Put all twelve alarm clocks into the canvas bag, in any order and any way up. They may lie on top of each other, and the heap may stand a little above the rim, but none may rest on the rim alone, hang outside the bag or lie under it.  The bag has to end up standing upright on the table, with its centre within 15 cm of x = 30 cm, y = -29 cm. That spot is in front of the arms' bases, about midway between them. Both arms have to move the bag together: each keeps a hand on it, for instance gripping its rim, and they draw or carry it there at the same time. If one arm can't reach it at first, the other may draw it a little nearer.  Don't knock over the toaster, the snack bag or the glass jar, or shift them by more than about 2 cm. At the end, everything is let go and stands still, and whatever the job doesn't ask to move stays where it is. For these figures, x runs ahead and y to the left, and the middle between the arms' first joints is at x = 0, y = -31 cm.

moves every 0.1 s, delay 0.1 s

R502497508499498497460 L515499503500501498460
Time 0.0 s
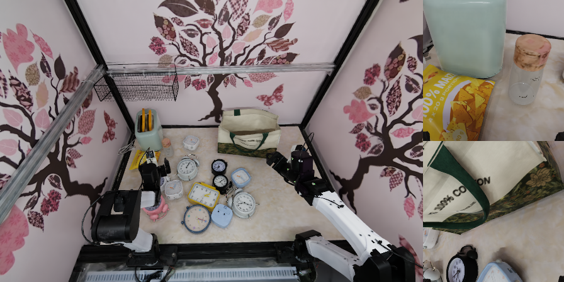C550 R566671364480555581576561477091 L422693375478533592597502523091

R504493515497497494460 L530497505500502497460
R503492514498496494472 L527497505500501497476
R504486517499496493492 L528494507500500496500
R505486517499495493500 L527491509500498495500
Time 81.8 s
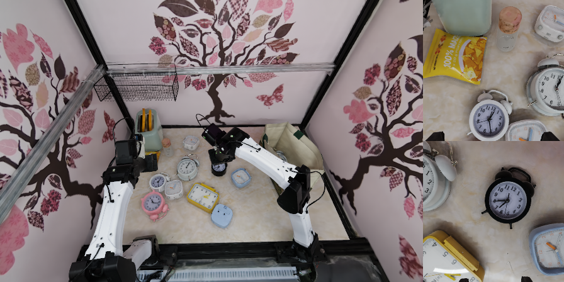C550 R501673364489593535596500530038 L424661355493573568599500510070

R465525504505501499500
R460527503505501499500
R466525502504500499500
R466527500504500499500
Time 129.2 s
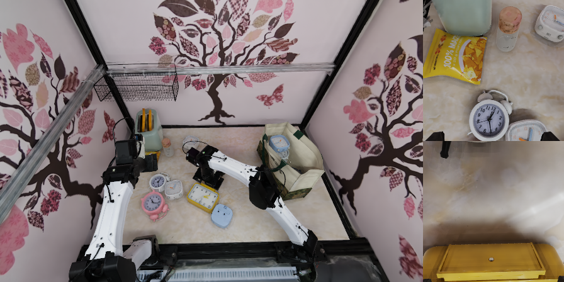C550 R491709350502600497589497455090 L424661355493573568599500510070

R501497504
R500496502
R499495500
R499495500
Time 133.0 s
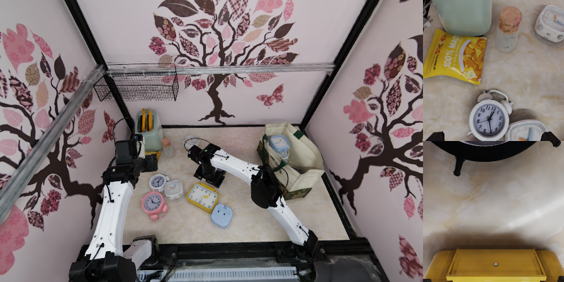C550 R492707353500600500589500455090 L424661355493573568599500510070

R500507498
R500506498
R500503499
hold
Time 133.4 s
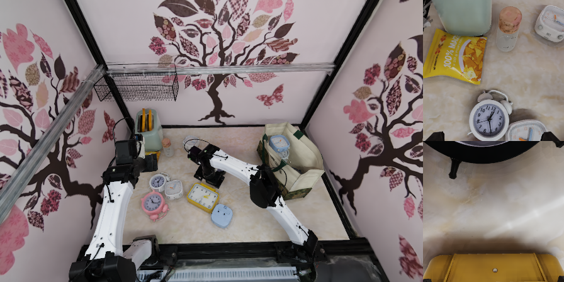C550 R492709352501600499589499455090 L424661355493573568599500510070

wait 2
R500503499
R499506499
R500507499
R499509500
R499510500
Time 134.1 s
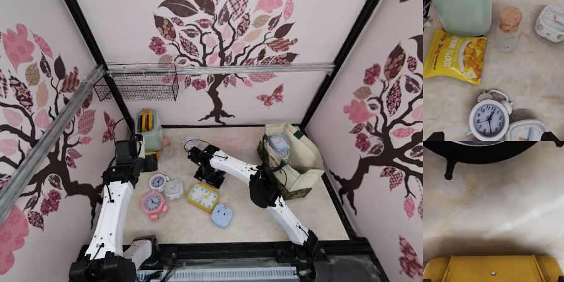C550 R492710352502600498589498455090 L424661355493573568599500510070

R498509501
R498510500
R497510501
R498510501
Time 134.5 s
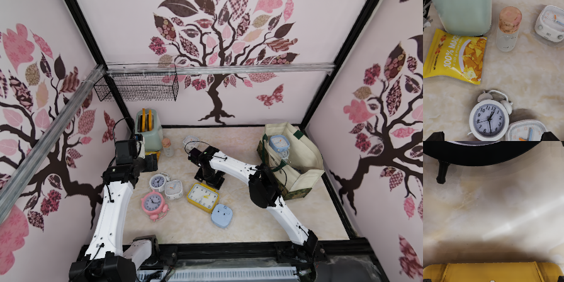C550 R492713352502600498589498455090 L424661355493573568599500510070

R498511501
R498512500
R498511500
R498512500
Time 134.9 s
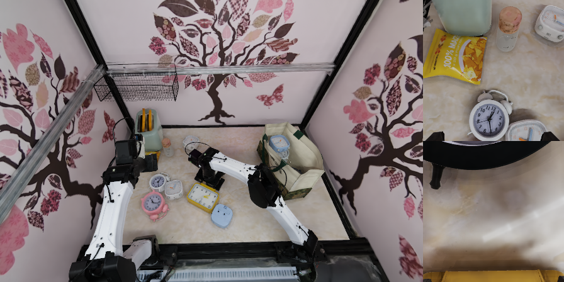C550 R492715352502600498589498455090 L424661355493573568599500510070

R498512501
R499512500
R498509500
R498507500
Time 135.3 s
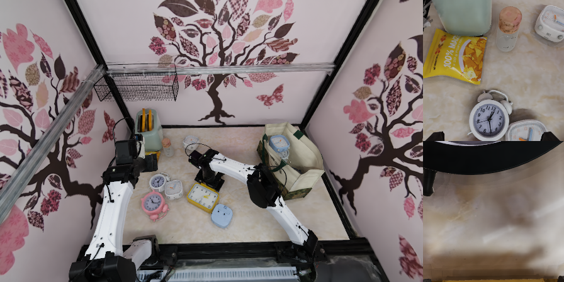C550 R492717352501600499589498455090 L424661355493573568599500510070

R498505500
R499504500
R499504500
R499504500
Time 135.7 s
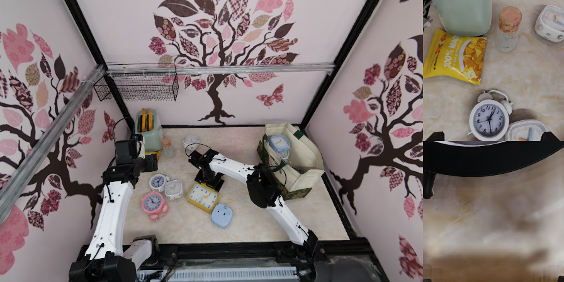C550 R492718352501600499589498455090 L424661355493573568599500510070

R499504499
R500503499
R500502499
hold
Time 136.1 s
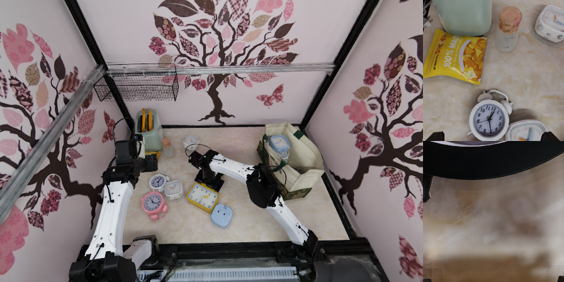C550 R492718352501600499589499455090 L424661355493573568599500510070

hold
hold
R500500499500500500468
R500500500500500500468
R500500500500500500476
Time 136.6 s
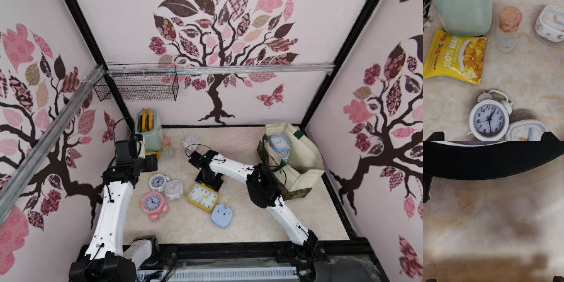C550 R492719352501600499589499455083 L424661355493573568599500510070

R500500500500500500476
R500500500500500500476
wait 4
R496489501
R492478501501500501490
R492461502
R495446502
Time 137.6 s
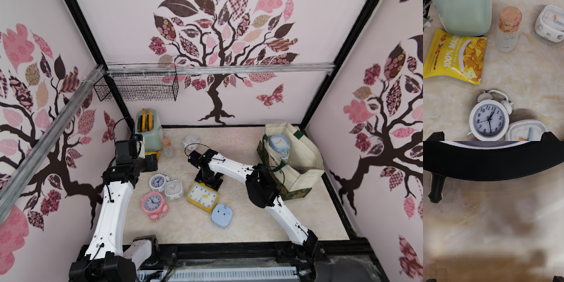C550 R491717353501600499589499455083 L424661355493573568599500510070

R508433498501499500490
R522430492500498498490
R540432493502496495490
R548423499507494497490
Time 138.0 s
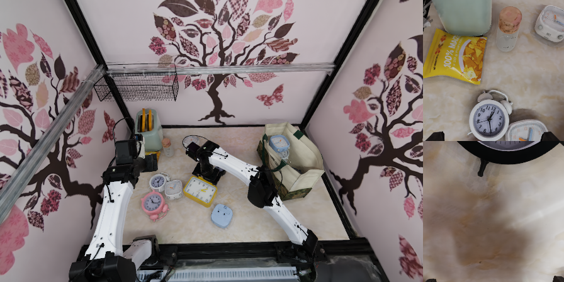C550 R490704354500600500590499456083 L424661355493573568599500510070

R538428505509495501490
R542427511512494502490
R545433514513492502490
R554437514513489499490
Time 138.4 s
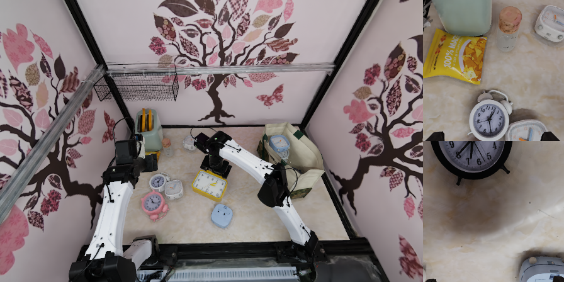C550 R501688355501600505592501460083 L424661355493573568599500510070

R558432517515488500490
R542443514513491501490
R543444512513490501490
R546446512513488499490
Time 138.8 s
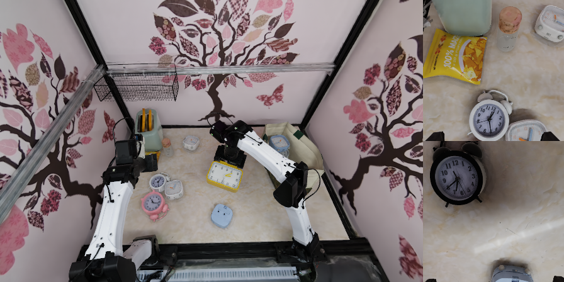C550 R516674361500599515595504468083 L424661355493573568599500510070

R555443514515487499490
R562436517517487499490
R547447511514490500490
R545449510514488499490
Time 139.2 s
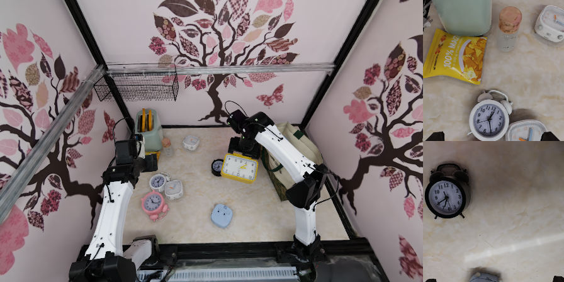C550 R531663366500597523597506477083 L424661355493573568599500510070

R546452512514487499490
R547452514514486499490
R549449514515488500490
R543449512515488501490
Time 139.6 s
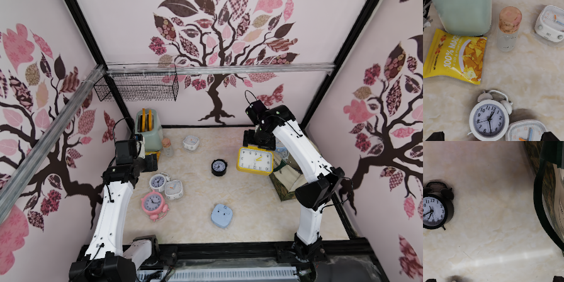C550 R543656371500596528599504486083 L424661355493573568599500510070

R526457505513489502490
R526461505512489501490
R529462506512488501490
R536459510514488502490
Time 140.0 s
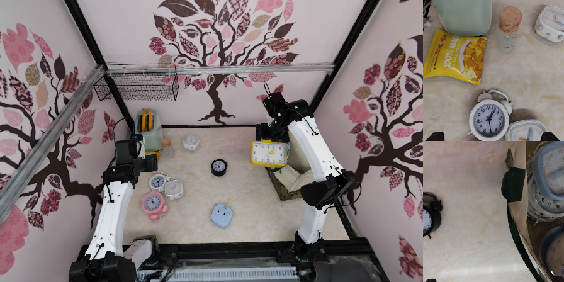C550 R556649376498594534600504495083 L424661355493573568599500510070

R529462507513491502490
R527466508512489501490
R527467510513487501490
R528469512512487501490
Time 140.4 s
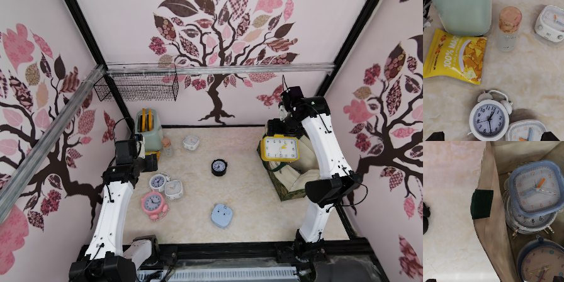C550 R567645381495592539600504502083 L424661355493573568599500510070

R534479516510488500490
R533487520509486499490
R521493515507487499490
R518501517505486499490
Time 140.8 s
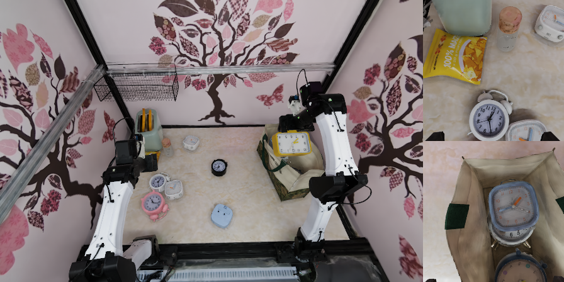C550 R579643385492590542599504511083 L424661355493573568599500510070

R518504519504486499490
R512500517505488500490
R512509516503489499490
R508514512501488498490
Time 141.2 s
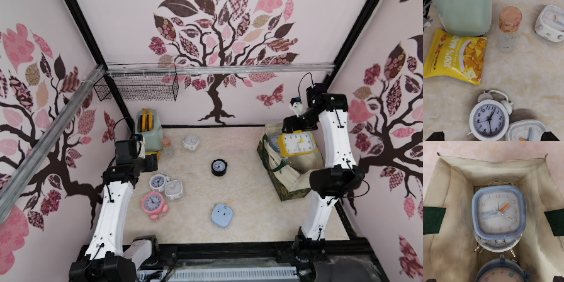C550 R586649390489592538598503520083 L424661355493573568599500510070

R503508510502490499490
R502517508500491499490
R499525505497492499490
R498517503499493500490
